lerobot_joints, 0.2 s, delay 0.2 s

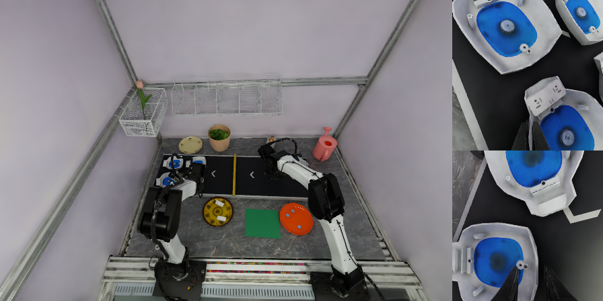R joints 30 137 114 -54 30 94, 484 -122 51, 42 -34 -84, -86 -43 -26, 26. L joints -5 97 48 -13 -31 -69, 367 357 48, 44 47 -77, 88 -39 26, 6. Camera -100 89 894, 64 8 -76, 9 -100 -3
{"right_j1.pos": 30.3, "right_j2.pos": 137.1, "right_j3.pos": 113.6, "right_j4.pos": -53.7, "right_j5.pos": 30.3, "right_j6.pos": 93.6, "right_grip.pos": 28, "left_j1.pos": -4.9, "left_j2.pos": 97.0, "left_j3.pos": 48.0, "left_j4.pos": -12.8, "left_j5.pos": -30.7, "left_j6.pos": -68.7, "left_grip.pos": 7}

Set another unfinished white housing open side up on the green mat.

{"right_j1.pos": 30.2, "right_j2.pos": 137.4, "right_j3.pos": 112.9, "right_j4.pos": -52.9, "right_j5.pos": 30.2, "right_j6.pos": 93.5, "right_grip.pos": 27, "left_j1.pos": -4.7, "left_j2.pos": 95.7, "left_j3.pos": 48.4, "left_j4.pos": -14.2, "left_j5.pos": -30.2, "left_j6.pos": -68.4, "left_grip.pos": 23}
